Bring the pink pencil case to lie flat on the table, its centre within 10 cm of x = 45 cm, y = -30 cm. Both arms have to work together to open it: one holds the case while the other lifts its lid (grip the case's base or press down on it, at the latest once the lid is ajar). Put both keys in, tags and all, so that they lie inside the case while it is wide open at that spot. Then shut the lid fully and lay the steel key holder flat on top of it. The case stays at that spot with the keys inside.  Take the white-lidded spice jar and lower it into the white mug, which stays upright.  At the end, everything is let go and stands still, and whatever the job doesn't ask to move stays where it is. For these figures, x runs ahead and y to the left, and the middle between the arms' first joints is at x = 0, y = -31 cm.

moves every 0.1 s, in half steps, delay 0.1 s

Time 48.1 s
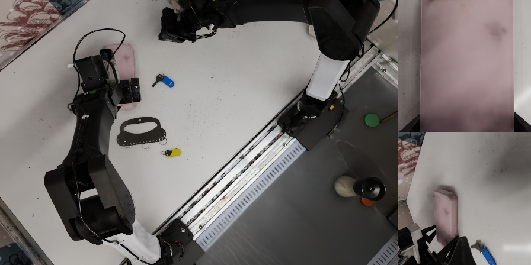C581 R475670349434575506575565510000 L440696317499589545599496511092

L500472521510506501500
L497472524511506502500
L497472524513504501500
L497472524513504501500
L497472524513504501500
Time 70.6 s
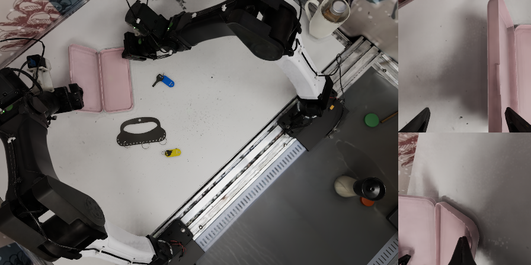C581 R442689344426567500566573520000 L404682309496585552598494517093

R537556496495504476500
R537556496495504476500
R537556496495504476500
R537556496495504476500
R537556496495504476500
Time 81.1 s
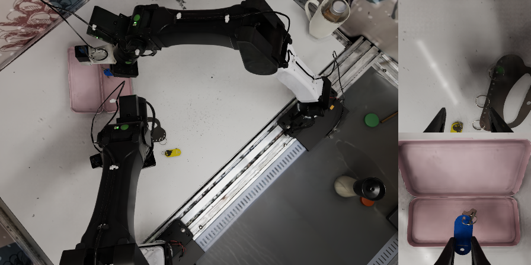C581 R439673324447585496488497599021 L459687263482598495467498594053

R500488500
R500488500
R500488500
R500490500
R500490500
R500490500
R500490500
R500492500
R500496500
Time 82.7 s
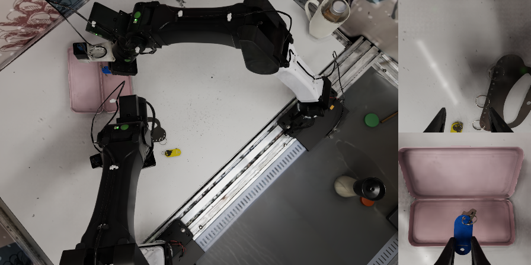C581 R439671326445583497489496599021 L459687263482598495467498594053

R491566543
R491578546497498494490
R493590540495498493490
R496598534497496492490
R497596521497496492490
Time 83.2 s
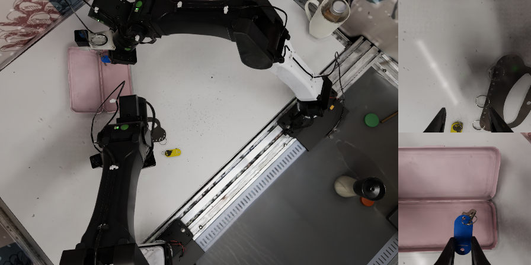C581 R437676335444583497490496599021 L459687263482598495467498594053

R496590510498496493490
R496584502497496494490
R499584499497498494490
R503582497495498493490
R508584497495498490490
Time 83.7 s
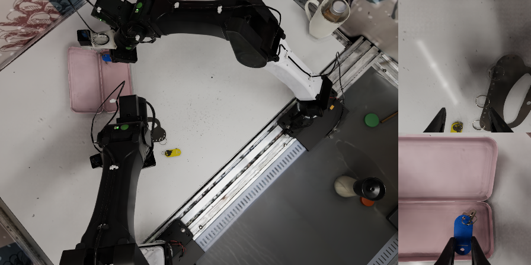C581 R435679337441581497488495599021 L459687263482598495467498594053

R513584495495500487490
R515582495495500485490
R515582495495500485517
R517582496495500485517
R515574495495500487513
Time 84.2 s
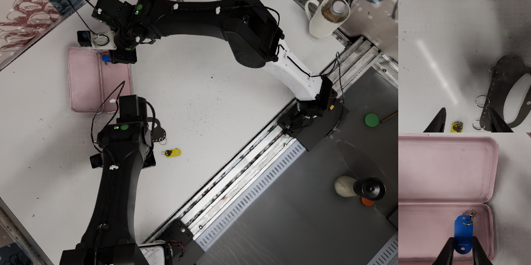C581 R436685336444583496488496599036 L459687263482598495467498594053

R514548497495500490500
R506516500
R503506500
R503506500
R503506500
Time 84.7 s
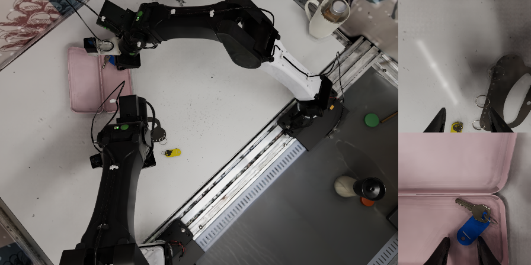C581 R437688336445584495488498599036 L459687263482598495467498594053

R503506500
R503506500
R503506500
R503506500
R501506499
R503506500
R504506498
R504506498
R504506498
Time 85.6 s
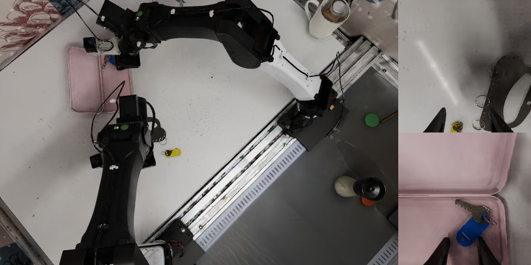C581 R436688336445584495488498599036 L460687263482598495467499594053

R504506498
R504506498
R504506498
R504506498
R504506498
R504504498
R504504498
R504504498
R504504498
R504504498
R504504498
R504504498
R504504498
R504504498
R503478500 L531500501500514500500
R501450499 L564500501500528500500
R500420500 L601500503500542500500
R493388502 L615498502501548501500
R486364506505500513500 L598494503503542500500
R483352509508500518500 L577494502503532500500
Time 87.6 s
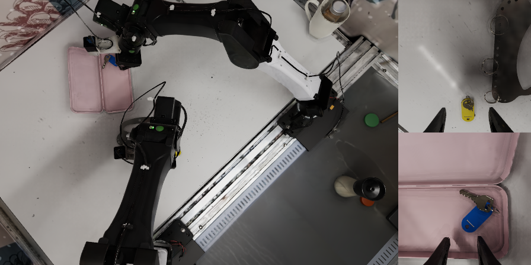C581 R439681336453588493488502599036 L480687263482598500497500600053

R498382509507502522500 L538494505503516500500
R512404508505504527500 L515494508503506500500
R517416508506506535540 L502494507
R501400517506508549540 L500494508
R479384526510510563528 L500494508
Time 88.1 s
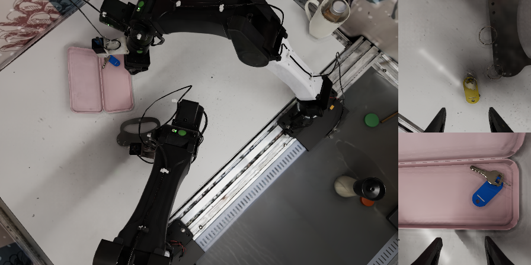C581 R452686333459591491490505599077 L483687262482598500501500600053

R469382528510510569508 L500494508
R467386524510508569500 L500494508
R468392520510508569500 L499496507
R468394520510508569500 L499498504
R470396521510508569500
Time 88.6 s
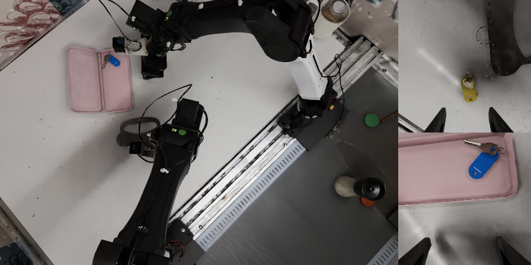C581 R459688334448585495496504600082 L483687263482598501501499600053

R470394521510508569500
R477402522510508566500
R481410521510510563500
R487416520510510560500
R480416519508508551500
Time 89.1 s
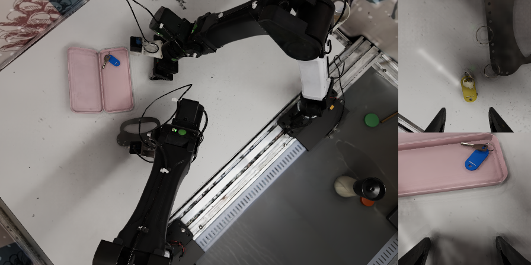C581 R463688334431573500500501600082 L483687263482598501502499600053

R474416520506504541500
R470416518506504532500
R471416517507502531500
R471418514507502531500
R469418513508502529500
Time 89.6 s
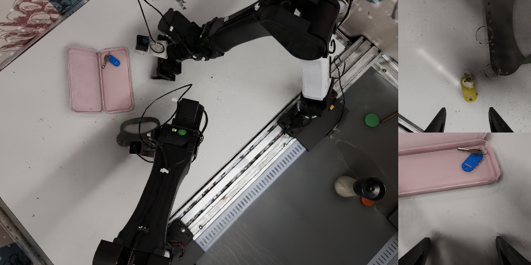C581 R464688335428569501502501600082 L483687263482598502502499600053

R469418513508500529500
R469422513508500527500
R474438511508498524500
R482466505505498515500
R490488502502498507500
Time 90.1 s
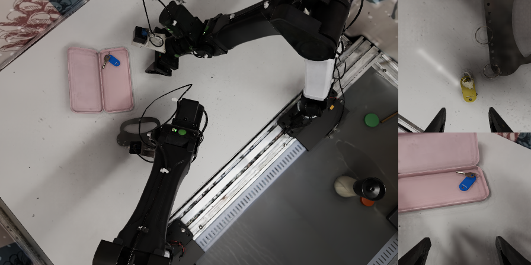C581 R461678337420560503503499600082 L483687263482598502502499600053

R494500500
R499504499
R500504500
R499504501
R500504500
R500504500
R500504500
R500504500
R500504500
R500504500
R500504500
R500504500
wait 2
L503518503500504500500
L505536507500508500500
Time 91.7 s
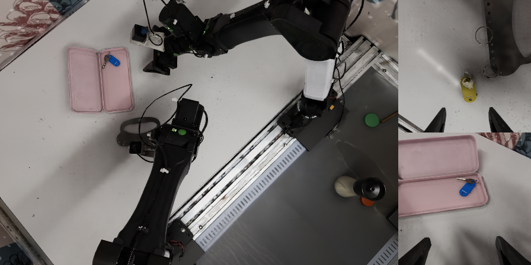C581 R460677337419559503503499600082 L483687264482598502502498600053

R500504500 L503544506500510500500
R500506500 L501544499499508501500
R500506500 L500540492
R501506499 L500534492
R501504499 L500534489
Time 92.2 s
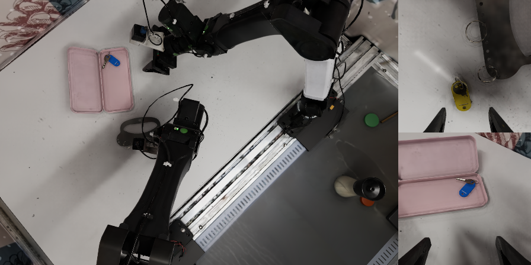C581 R460677337419559503503499600082 L484693266482598504505497600053

L501534487
L499536486
L499536486
L499528486
L499520486
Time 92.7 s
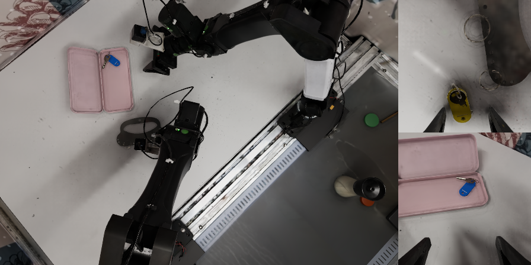C581 R460677337420559503503499600082 L484696266482598504505497600053

L499520483
L499520483
L499520483
L499520483
L499520483
L499520483
L499520483494500500460
L499520483494500500460
L499520486497500500475
L499520486494500500487
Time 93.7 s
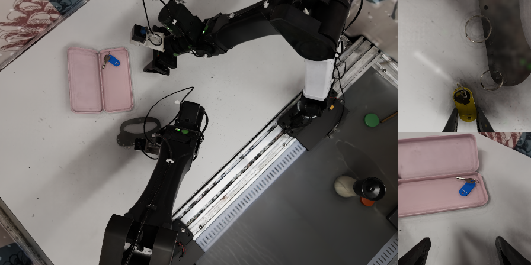C581 R460677337420559503503499600082 L483696266482598504505497600023

L499520486494500500487
L499520486494500500487
L499520486
L499520486
L499520486
L499520486
L499520486
L499520486
L500494494
L499470504
L500438506
L502408504
L493394496
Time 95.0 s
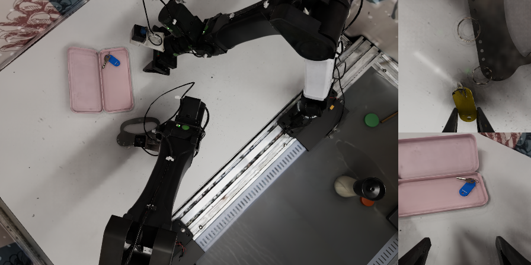C581 R460677337420559503503499600082 L484691269482598504506497600023

L485386489
L457408512494528500490
L425434534494556500490
L403462552493580502490
L401476567493596502490
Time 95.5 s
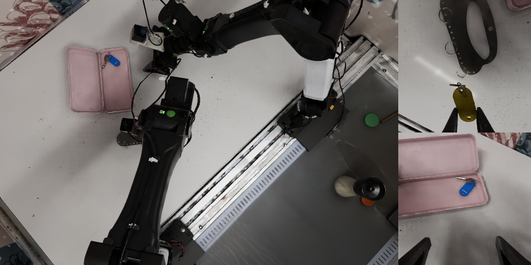C581 R460677337420559503503499600082 L475675276483598508521496598023

L411488579494608500490
L416494586496614499490
L416496591499616499490
L418494596503616497490
L418496598504616496490
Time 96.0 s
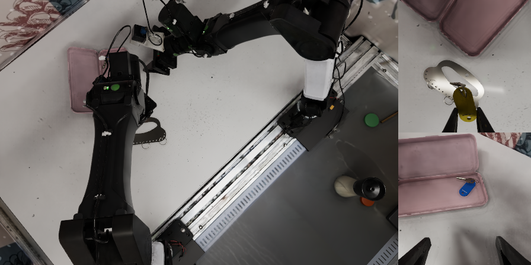C581 R460677337420559503503499600082 L454676292488599511573501568023

L419498597504616496490
L421502593504616496490
L424506585503614494490
L441510568500594494490
L457514550500574494490
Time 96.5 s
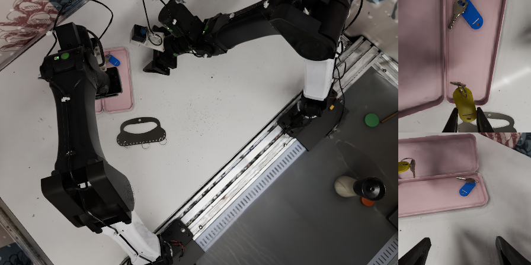C581 R460677337420559503503499600082 L434679312498599516599500513023

L487508520498550493490
L506498505500530492490
L511490500502516491490
L509484502505508494490
L506484508507506495490
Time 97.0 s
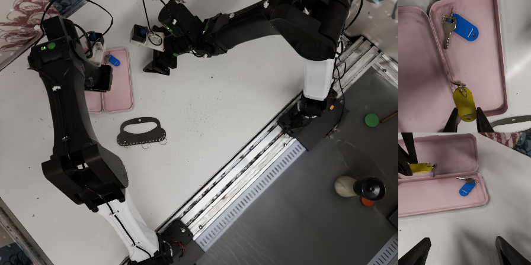C581 R460677337420559503503499600082 L432682314502599512600499493023

L505484507507504495490
L503484506507502495490
L500486506506500497490
L499486504
L497486503
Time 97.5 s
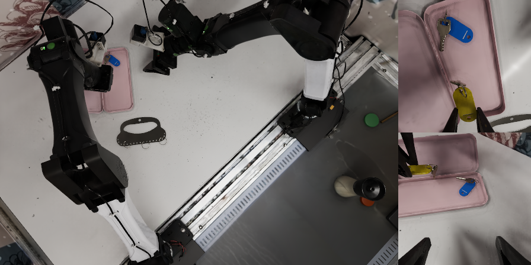C581 R460677337420559503503499600082 L433682315505599514599496491023

L499488501
L499490501
L499490501
L499490501
L499490501
L499492501
L500492500
L500494500
L500496500
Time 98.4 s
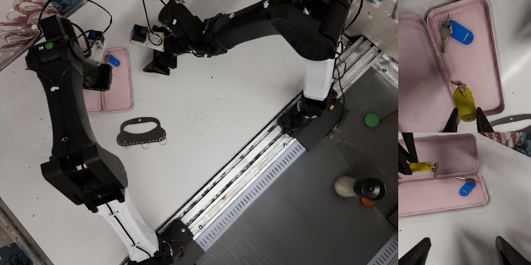C581 R460677337420559503503499600082 L433681315505599515600496491023

hold
hold
hold
L505516491
L509530484
L517542472500502500490
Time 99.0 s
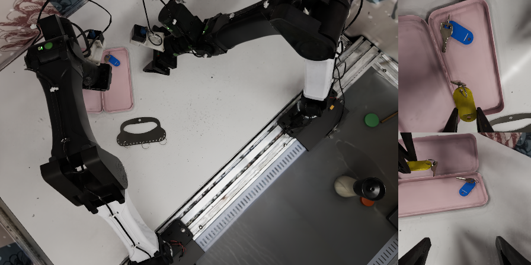C581 R460677337420559503503499600082 L434682313505599514599496491023

L519546474
L523544478
L523538481506502503490
L522540482506502503490
L523544486
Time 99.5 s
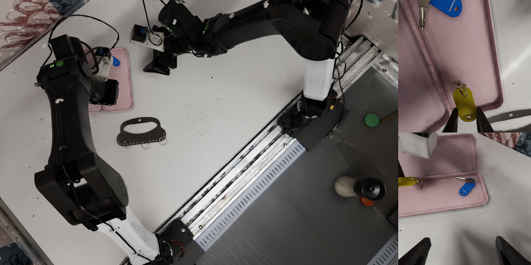C581 R460677337420559503503499600082 L437687305506599513599496491023

L520546496
L517552496
L513558495
L511558494
L510546498
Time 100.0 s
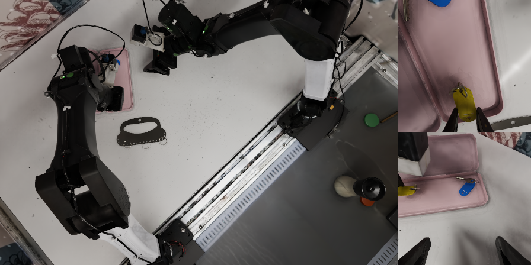C581 R460678337420559503503499600082 L438692305505598517599497490023

L510540498
L510536495
L511536494
L510534493494500497514
L507526495494500497514
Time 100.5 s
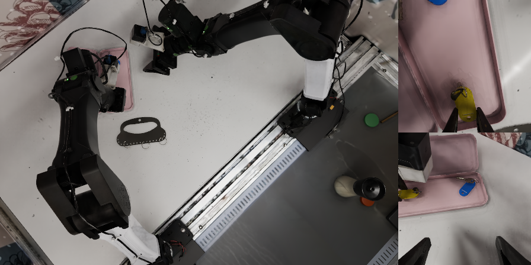C581 R460678337420559503503499600082 L439694305504598517599497490024

L504522496496500499512
L503518494
L501508496
L501506496
L501506496
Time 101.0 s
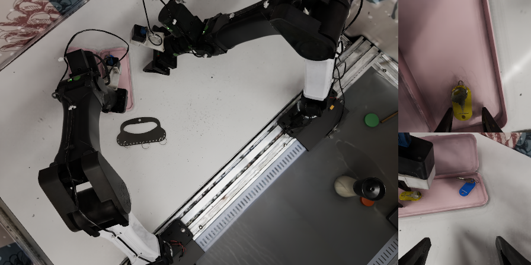C581 R460678337420559503503499600082 L439695304505599516599497490036

L501506496
L501506496
L501506496
L501506496
L501506496
L500506497
L500506497
L501476499
L499448501
L499414501
L499384504
R494500471500494500500 L492374485503498500500
R487500440500488500500 L487376458503496497500
R481500414500484500500 L466386407511490485464
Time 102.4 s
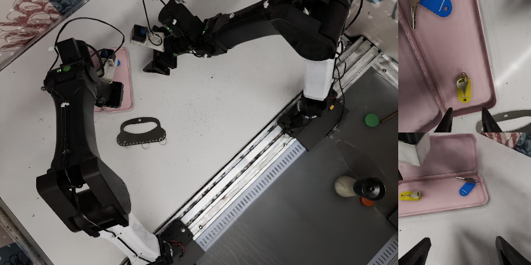C581 R460678335420560502502499600082 L439685304506599514599495490036

R474498395501478501500 L445390374522484476464
R477502419501484501500 L424404349528478469485
R481510450500492503500 L417416356535480467500
R482520481 L409428389540484469500
R480532495 L403436414542488468500
